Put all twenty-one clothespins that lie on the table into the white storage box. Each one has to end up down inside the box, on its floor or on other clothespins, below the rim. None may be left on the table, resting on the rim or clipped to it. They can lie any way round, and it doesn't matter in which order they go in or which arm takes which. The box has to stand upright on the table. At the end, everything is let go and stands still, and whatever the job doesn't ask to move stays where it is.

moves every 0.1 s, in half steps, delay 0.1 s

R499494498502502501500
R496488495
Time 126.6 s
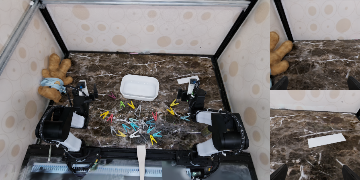C560 R581718381503543590600496498093 L427708379491513599599507508092

R491496486492506509500
R483502478479510515500
R474518458459520529500
R472530444441530539500
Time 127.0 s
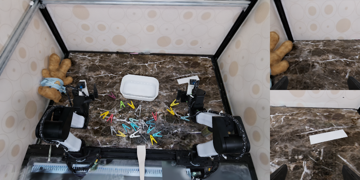C560 R578719377503551586600501496093 L427708379491513599599507508092

R471538434427544548494
R471548425415554549494
R472552421410562547487
R473552418407566543490
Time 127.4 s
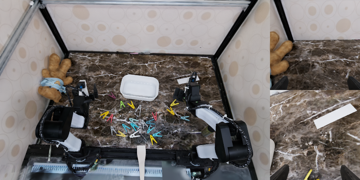C560 R572720373501573568596519478085 L427708379491513599599507508092

R475550418409570536486
R473540418411572531491
R469532428420570525487
R471528438426566518491
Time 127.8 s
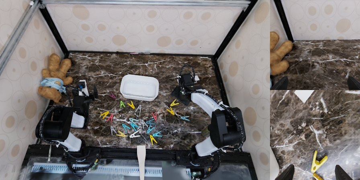C560 R566725367501595530577518438065 L427708379491513599599507508092

R477528451439556512493
R484526461450546507500
R490520474463532503500
R493512485475522501500
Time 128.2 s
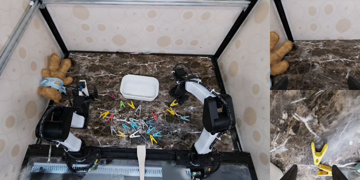C560 R563729365500600509561507421059 L427708379491513599599507508092

R496504489484512501500
R498500488489508499500
R500500485491504499500
R500500487491504499500
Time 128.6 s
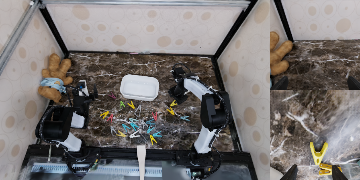C560 R563730365499600504556503417059 L427708379491513599599507508092

R500500487491502499500
R500500487491502499500
R501500489493502498500
R500500492
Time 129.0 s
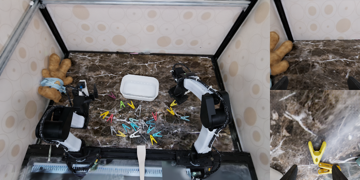C560 R563730364500600501555501416059 L427708379491513599599507508092

R501500496
hold
hold
hold
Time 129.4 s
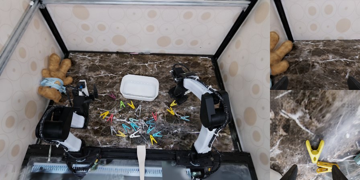C560 R563730363500600500555500416059 L427708379491513599599507508092

hold
R496532501501498502500 L500490494504498499500
R494562502502494501500 L502480487508496498500
R495572497501496502500 L508518464489494497500
R498568492 L515552447470492497500
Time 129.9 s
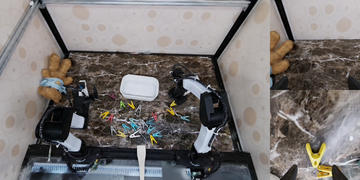C560 R563734363500600499555499416059 L427708378490514599599507509092

R497548497501496502490 L524578422448490493500
R498538499501496502490 L525594403431486492500
R499528496498496501460 L527572396429484486500
R501528491496496499460 L526562394426480483500
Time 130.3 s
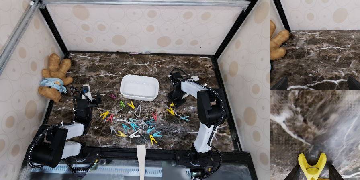C560 R562740363500600499555499416041 L435711368492529595600504507092

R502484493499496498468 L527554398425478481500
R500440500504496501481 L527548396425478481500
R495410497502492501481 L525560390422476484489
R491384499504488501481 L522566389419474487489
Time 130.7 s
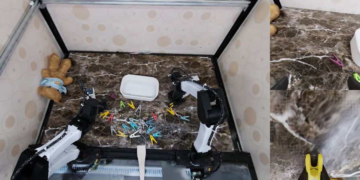C560 R562738363500600498555498417020 L445713356496555583599494509090

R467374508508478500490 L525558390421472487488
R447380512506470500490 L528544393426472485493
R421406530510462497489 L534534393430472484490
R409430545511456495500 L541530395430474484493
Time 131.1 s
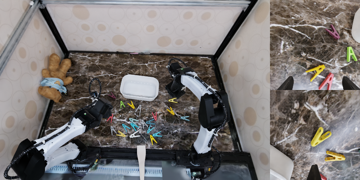C560 R552717369497600507565507424000 L454719342497583555597490521072

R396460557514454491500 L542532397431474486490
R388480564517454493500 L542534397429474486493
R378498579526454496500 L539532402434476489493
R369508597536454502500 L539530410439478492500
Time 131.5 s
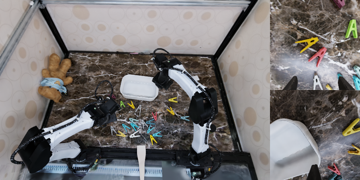C560 R534712378496599514579512440000 L462724331501595531594489531062

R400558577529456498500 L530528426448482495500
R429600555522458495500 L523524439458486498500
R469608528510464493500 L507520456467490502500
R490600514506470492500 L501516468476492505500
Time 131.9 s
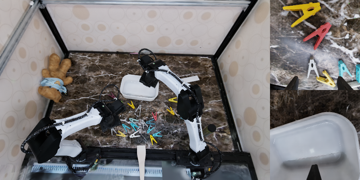C560 R518721386492598521590516460000 L468729322503600508592494539059

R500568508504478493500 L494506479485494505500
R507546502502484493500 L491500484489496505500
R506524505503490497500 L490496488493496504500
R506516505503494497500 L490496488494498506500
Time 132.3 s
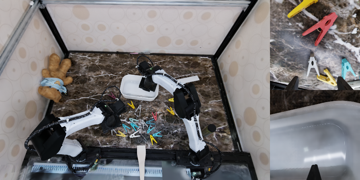C560 R518732385494598518594511469000 L469731320504600503591496541059

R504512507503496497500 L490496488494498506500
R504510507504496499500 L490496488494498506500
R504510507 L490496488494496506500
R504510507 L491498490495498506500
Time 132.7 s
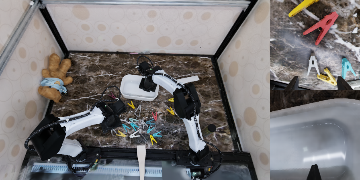C560 R518733385494598518595511469000 L469730320503600502591497541059

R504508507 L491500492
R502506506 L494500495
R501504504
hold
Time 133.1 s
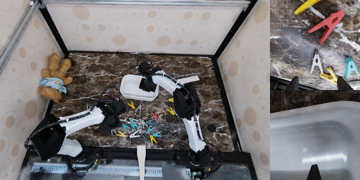C560 R518734385494598519595511471000 L468730319501600500591499542059

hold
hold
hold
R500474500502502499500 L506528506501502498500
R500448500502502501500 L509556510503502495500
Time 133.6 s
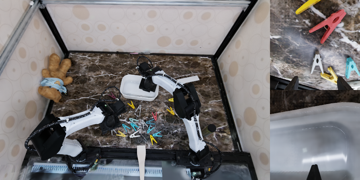C560 R519734385494598519595511471000 L468730319501600500591499542059

R505428496501508502500 L506566505
R507410496500512506500 L498560499501502498500
R517398495499526509500 L500542500501502498489
R526390490495538510500 L499532498500502500489
